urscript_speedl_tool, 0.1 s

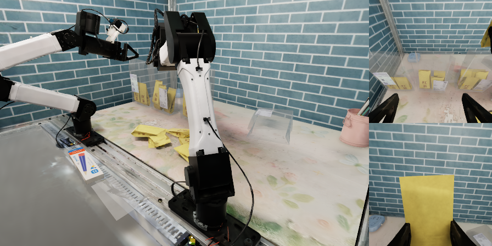R 34 53 930, 64 -12 76, 76 -8 -65, 50. L -226 86 933, 65 27 71, 74 0 -68, 88. Camera 377, 0 39 92, 100 0 0

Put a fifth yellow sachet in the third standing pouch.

speedl(in_tool([-0.076, -0.024, -0.009, 0.00, -0.07, -0.11]), a=5) # right
rq_move(148) # right
speedl(in_tool([0.000, 0.000, 0.000, 0.00, 0.00, 0.00]), a=5) # left
rq_move(11) # left
